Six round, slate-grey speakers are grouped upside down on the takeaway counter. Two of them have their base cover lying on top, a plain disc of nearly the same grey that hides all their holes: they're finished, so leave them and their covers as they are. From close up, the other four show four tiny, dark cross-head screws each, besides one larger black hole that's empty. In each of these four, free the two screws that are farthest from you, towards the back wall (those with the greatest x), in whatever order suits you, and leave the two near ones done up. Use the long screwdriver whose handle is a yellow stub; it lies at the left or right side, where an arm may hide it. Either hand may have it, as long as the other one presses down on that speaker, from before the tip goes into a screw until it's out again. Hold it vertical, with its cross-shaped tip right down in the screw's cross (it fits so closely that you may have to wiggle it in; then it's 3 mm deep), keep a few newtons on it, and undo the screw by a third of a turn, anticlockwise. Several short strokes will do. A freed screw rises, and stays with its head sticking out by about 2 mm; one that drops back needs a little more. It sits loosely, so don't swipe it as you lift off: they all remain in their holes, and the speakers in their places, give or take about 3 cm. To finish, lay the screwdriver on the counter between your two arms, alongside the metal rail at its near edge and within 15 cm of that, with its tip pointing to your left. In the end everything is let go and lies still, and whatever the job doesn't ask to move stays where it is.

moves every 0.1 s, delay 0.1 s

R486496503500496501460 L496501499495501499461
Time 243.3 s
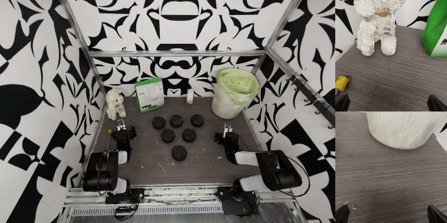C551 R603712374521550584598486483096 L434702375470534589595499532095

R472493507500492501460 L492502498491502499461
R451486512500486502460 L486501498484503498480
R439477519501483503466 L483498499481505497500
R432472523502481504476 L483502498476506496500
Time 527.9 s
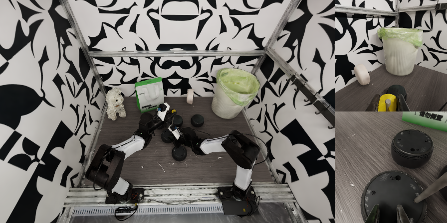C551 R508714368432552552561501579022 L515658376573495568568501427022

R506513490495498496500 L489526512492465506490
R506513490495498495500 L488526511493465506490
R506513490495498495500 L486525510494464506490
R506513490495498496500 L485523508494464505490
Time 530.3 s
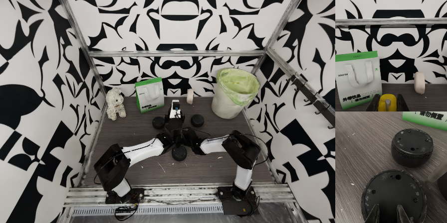C551 R508712367432553551560501580022 L513646378500496600600503500022

R526425515519498515500 L533474503503523495490
R539439514518499513500 L543483502503524496490
R541448512518498512500 L546491502503524496490
R538448511519497511500 L547497503502524497490
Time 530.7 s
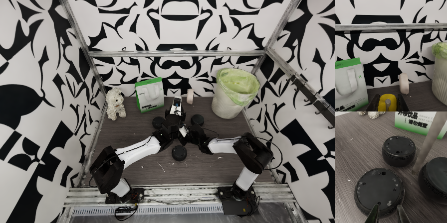C551 R521708369431550553561500579022 L521640378521494598598502479022

R536445512521496512500 L548501504502524497490
R536444512522496511500 L548499504502524497490
R537445513523497511500 L547496502503524496490
R529447513523497510500 L541493501503524495490
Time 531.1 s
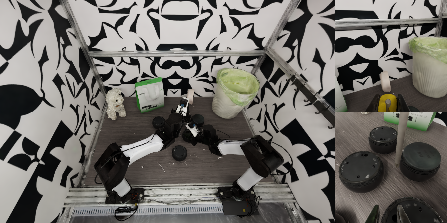C551 R535708370431548555562500578022 L531644378540496592592503460022

R520449513523498509500 L534493499504524494490
R507458513522497508500 L524497498504524494490
R500466512520498508500 L519501497505523493490
R500487504510498504500 L515510496504520494490
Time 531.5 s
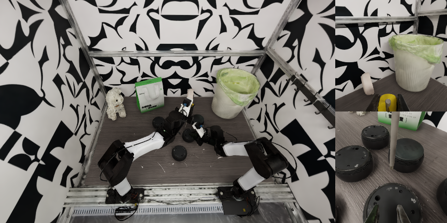C551 R543708371430544557562498578022 L539646378560495580580502440022

R503508495499499500500 L513521496503517496490
R505514489494499498500 L512524497501512497490
R506517487491499497500 L510520499500507497490
R506516488491499497500 L507508501501504496490
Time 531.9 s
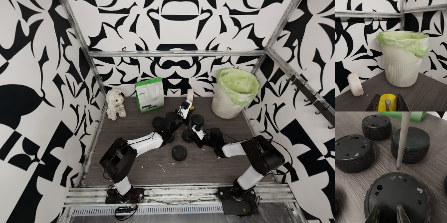C551 R544714369431548554562500578022 L541655377570497572572502430022

R506515489492499497500 L505499502502502495490
R505514489492499497500 L504496502503501495490
R506515489493499497500 L504497503502501496490
R506515489493499497500 L504499503502501496490
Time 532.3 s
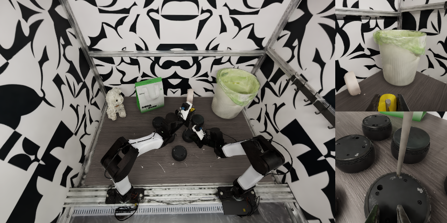C551 R544714369431548554562501578022 L541655377570496571571502430022

R506514489493499497500 L504499503502501497490
R506515489493499497500 L503499503501501497490
R506515489493499497500 L501497502
R506515489493499497500 L500495501
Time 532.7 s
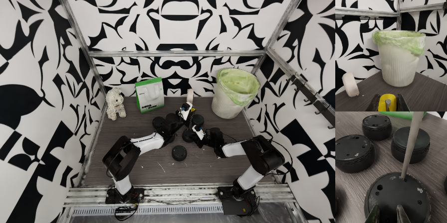C551 R544714369431548554562501578022 L542656377571495570570501429022

R506514489493499497500 L500495501
R506514489493499497500 L500497501
R506514489493499497500
R505515489493499497500
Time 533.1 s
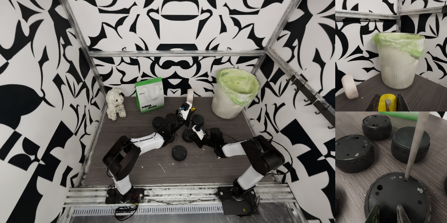C551 R544714369431548554562501578022 L542655377571493570570500429022

R506515489493499497500
R506515489493499497500 L504502503499499501490
R506515489493499497500 L507504504498499503490
R506514489493499497500 L505506506498499502490
R506515489493499497500 L502507506
R506515489493499497500 L500507504
R506515489493499497500 L499505503
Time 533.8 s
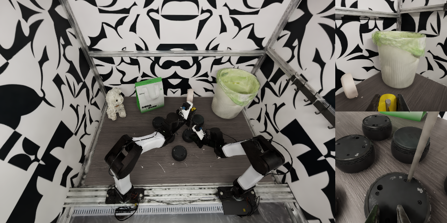C551 R544714369431548554562501578022 L543657379571495570570500429022

R506515489493499497500 L499501502
R506514489493499497500
R506515489493499497500
R506515489493499497500
R506514489493499497500 L500502501
R506514489493499497500 L500504501499499502490
R506515489493499497500 L500516502496499504490
R505515489493499497500 L501527502493499507490
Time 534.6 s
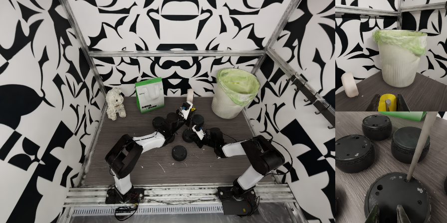C551 R544714369431548554562501578022 L543657379571496570570500429022

R505515489493499497500 L504526505492499508490
R506515489493499497500 L508526508490500509490
R506515489493500497500 L500521510490500503490
R506514489493499497500 L489516511491500497490
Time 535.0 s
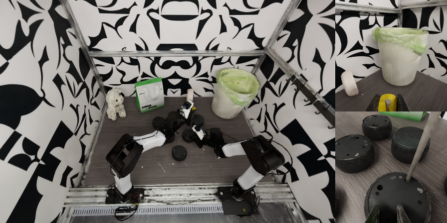C551 R544714369431548554562501578022 L544658381571499571571500429022

R506515489493499497500 L484518498498499496490
R507515489493500497500 L486519484505499498490
R506515489493499497500 L500526475506500507490
R506515489493499497500 L512533475504500516490
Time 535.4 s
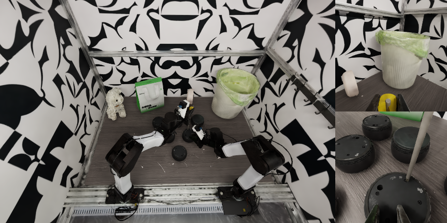C551 R544714369431548554562501578022 L540658380570491571571496429022

R506514489493499497500 L521533488496500521490
R506514489493499497500 L522534499489501521490
R506515489493499497500 L510528516483500513490
R506515489493499497500 L498522525482500505490
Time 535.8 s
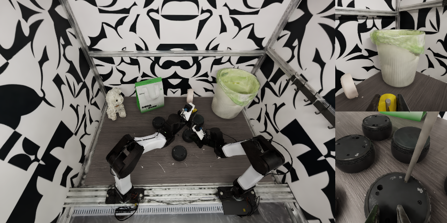C551 R544714369431548554562501578022 L546658379571499570570504429022

R506515489493499497500 L484517518489499497490
R506514489493499497500 L473513511495498492490
R506515489493499497500 L483518489502499495490
R506515489493499497500 L493522472508499501490
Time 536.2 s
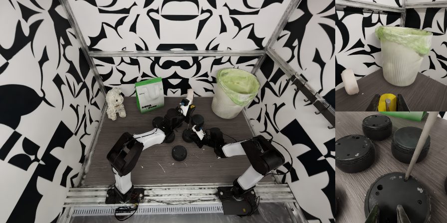C551 R544714369431548554562501578022 L541658384570496571571494430022

R506514489493499497500 L510528468505499511490
R506514489493500497500 L523534471501500520490
R506515489493500497500 L525534488492501521490
R506515489493500497500 L522533503485501519490
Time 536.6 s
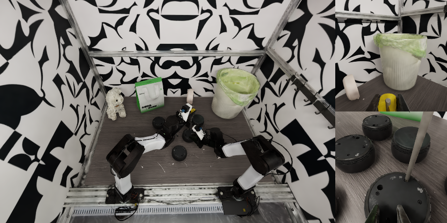C551 R544714369431548554562501578022 L545658377570492571571505430022

R507515490493500497500 L507527515482501510490
R507515490493500497500 L496523517484501503490
R507515490493500497500 L490519515486501499490
R507515490493500497500 L488516505492501498490
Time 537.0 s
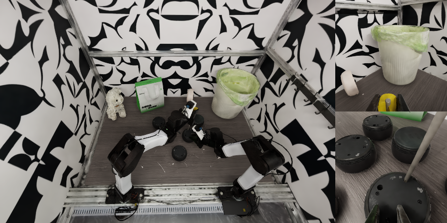C551 R544714368431548554562501579022 L545658382570501571571500430022

R507515490493500497500 L490514496498500498490
R506514490493500497500 L492513490502501499490
R506515489493500497500 L492512489502500500490
R506515490493500497500 L498508488502501502490
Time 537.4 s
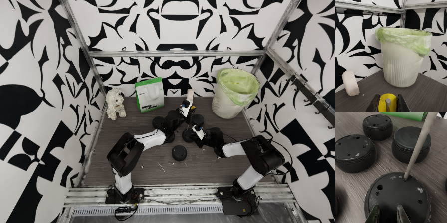C551 R544714368431548554562501579022 L542658382570496572571497430022

R507514490493500497500 L504504487502501503490
R507515490493500497500 L504504488502501504490
R507514490493500497500 L502504490501501504490
R506514490493500497500 L501505491501501503490
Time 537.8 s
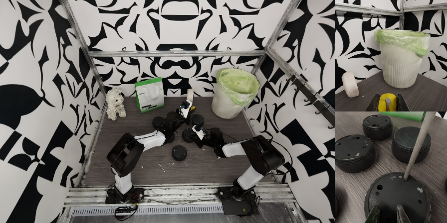C551 R544714368431548554562501579022 L543658382570495571571499430022

R506515490493500497500 L501504491
R506514490493500497500 L501504492
R507515490493500497500 L500504492
R507514490493500497500 L500504493
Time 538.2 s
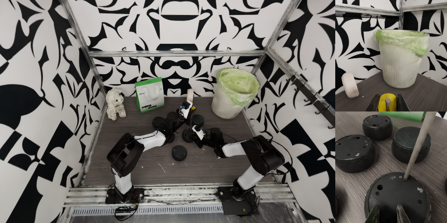C551 R544714368431548554562501579022 L543658381571495571571500429022

R507514490493500497500 L500504495
R507515490493500497500 L500504497
R507514490493500497500 L500504499
R507514490493500497500 L500504499
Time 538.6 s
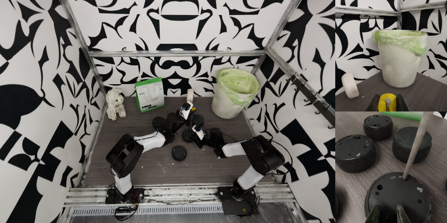C551 R543714368430548553561501579022 L543658379571495570570502429022

R507515490493500497500 L500504500
R507514490493500497500 L500504500
R507514491493500497500 L500504500
R507514491493501497500 L500504500
R507514491493501497500 L500504500
R507514491493501497500 L500504500
R507514491493501497500 L500504500
R508514491493501496500 L500504500
R508514491493501496500 L501504500
R508515491493501496500 L501504500
R508514491493501497500 L501503500
R508514491493501497500 L501504500
R508515491493501496500 L501503500
R507515491493501496500 L501503500
R507514491493501497500 L499502498501498500490
R508514491493501497500 L498500496503496499490
R508514492493501496500 L497500492505497499490
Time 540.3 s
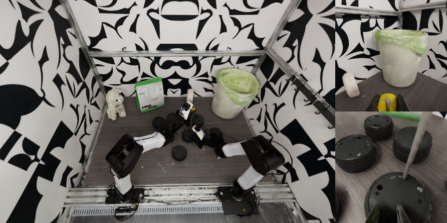C551 R543714368430548553561501579022 L543658379569494572572502431022

R508515491493501496500 L497500491506498499490
R508515491493501496500 L498501491505499499490
R508514491493501496500 L499501492505500499490
R508514491493501497500 L500501492505500499490
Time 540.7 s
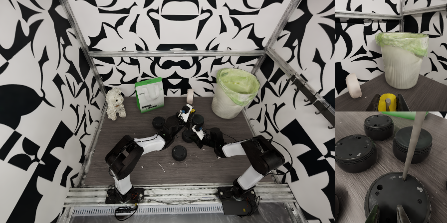C551 R543714368430548553561501579022 L542658376568490573573504432022

R508514491493501497500 L500501491505500500490
R508514491493501497500 L501501494504500500490
R507514491493501496500 L502501497
R507514491493501496500 L502501499
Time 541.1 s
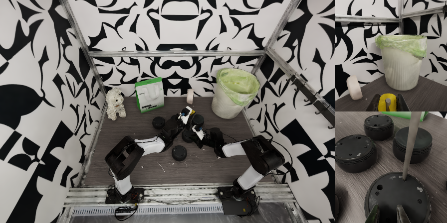C551 R543714368430548553561501579022 L542658374568487573574505433022

R508515491493501496500 L503501500
R509515492493501497500 L503501500
R508514492493501497500 L503501501
R508514491493501496500 L504501501
R507514491493501496500 L504500501
R507514491493501497500 L504501501
R508515491493501496500 L504501501
R508514492493501496500 L504501501
R508514491493501497500 L504500501
R508515491493501496500 L504500501
R508514491493501497500 L503500502
R508514491493501497500 L503500502
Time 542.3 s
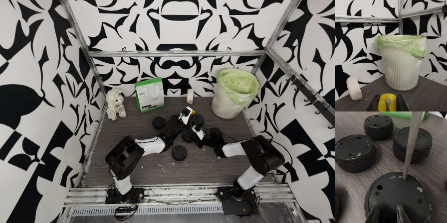C551 R543714368430548553561501579022 L542658374568487572573506432022

R508514491493501496500 L501500502
R507514491493501496500
R507514491493501496500
R508514491493501497500
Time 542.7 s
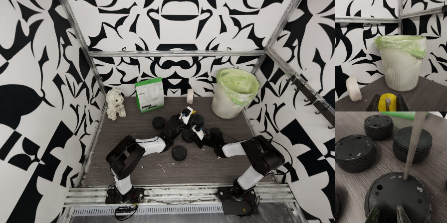C551 R543714368430548553561501579022 L543658374568487572573506432022

R509515492493501497500 L498500503
R508514492493501496500 L496499505
R507514491493501496500 L496499504
R507514491493501497500 L497499503
R508514491493501497500 L497499503
R508514491493501496500 L497499504
R508514491493501497500 L497499504
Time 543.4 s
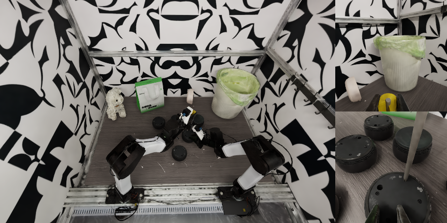C551 R543714368430548553561501579022 L543658374568487572573507432022

R508514491493501497500 L497499504
R508515491493501496500 L497499504
R507514491493501496500 L497497503
R507514491493501496500 L497497502
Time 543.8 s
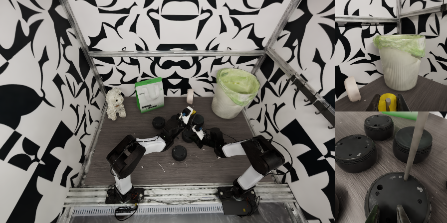C551 R543714368430548553561501579022 L543658375569487571572506431022

R508514492493501496500 L498497502
R509514492493501496500 L498497502
R509514492493501496500 L498497502
R508515491493501496500 L498497501
R507515491493501496500 L499497500
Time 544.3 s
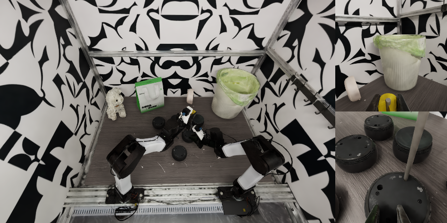C551 R543714368430548553561502579022 L543658375569487571572506431022

R507514491493501496500 L499497500
R508515491493501496500 L499497500
R509514492493501496500 L499497500
R509514492493501496500 L499497500
R508514492493501496500 L499497500
R507514491493501496500 L499497500
R507514491493501496500 L499497500
R508515491493501496500 L499498500
R509514492493501496500 L499498500
R509514492493501496500 L499498500
R508514491493501496500 L499498500
R507514491493501496500 L499498500
R507515491493501496500 L499498500
R508514492493501496500 L499498500
R509514492493501496500 L499498500
R509514492493501496500 L499498500
R508515491493501496500 L499498500
R507514491493501496500 L500498500
R508514491493501496500
R508514491493501496500 L500498500
R508514492493501496500 L500498500
R508514492493501496500 L503506499498500501490
R508514492493501496500 L505513499495501502490
R508514491493501496500 L506519501493501503490
R508514491493501496500 L506525503490501504490
R508514491493501496500 L503525506490500503490
R508515491493501496500 L500524509489499503490
R508515492493501496500 L498524511490491502490
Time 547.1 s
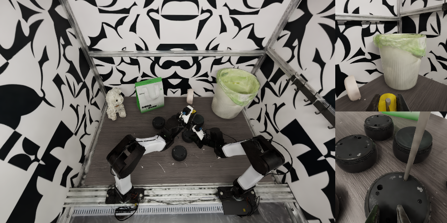C551 R543714368430548553561502579022 L543658376569489572572505431022

R508514492493501496500 L497524511490485502490
R508514492493501496500 L496523510492478503490
R508514491493501496500 L495522509493473503490
R508514492493501496500 L495521508494471503490
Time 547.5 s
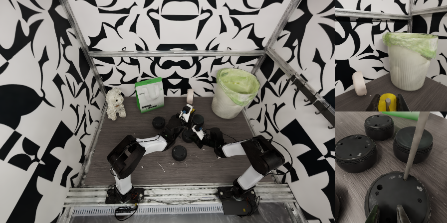C551 R543714368430548553561502579022 L541658379556491583583501444022

R509514492494501496500 L495520506496471504490
R509514492494501496500 L495519504496471504490
R508514492494501496500 L495518502497471504490
R508514491494501496500 L494517501497471503490
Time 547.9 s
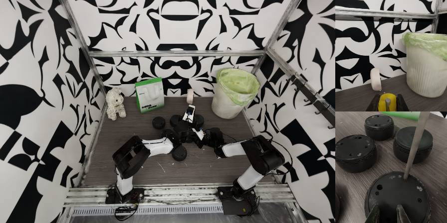C551 R543714368430548553561502579022 L541658380531492595595500469022

R508514491493501496500 L494516500498471503490
R508514492493501496500 L495514499498472502490
R508514492494501496500 L496513498499472502490
R508514491494501496500 L499513498499478502490
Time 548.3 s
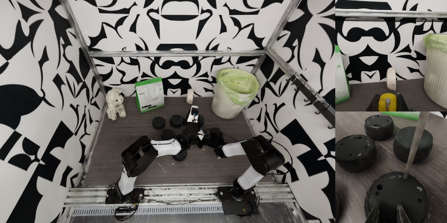C551 R543714368430548553561502579022 L540658380505492600600501495022

R508514491494501496500 L503513497499483501490
R508514492494501496500 L503506496500490499490
R508514492494501496500 L504500496501495497490
R508514492494501496500 L503483495503499494490
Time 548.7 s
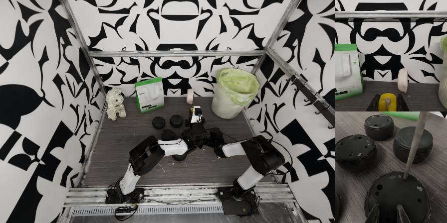C551 R543714368430548553561502579022 L540658380490491599600500510022

R508514492494501496500 L504467495504501492490
R509514492494501496500 L506468495504502494490
R509514492494501496500 L506471494503503495490
R508514492494501496500 L506480494502503497490
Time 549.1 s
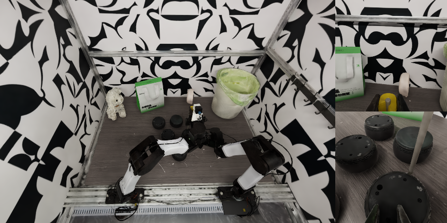C551 R543714368430548553561502579022 L539652381487490599599497512022

R508514491494501496500 L506486494501503497490
R508514491493501496500 L507489494501504497490
R508514492494501496500 L507490494502504496490
R508514492494501496500 L506488494502504495490
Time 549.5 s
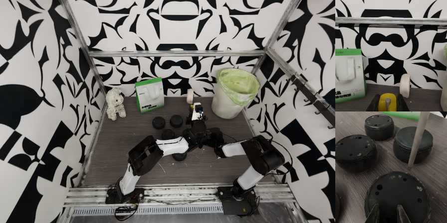C551 R543714368430548553561502579022 L539652381487490599599499513022

R508514492494501496500 L506488494502504495490
R508514492493501496500 L510487495503512495490
R508514492494501496500 L515488496503520496490
R508514492494501496500 L517494496502529498490
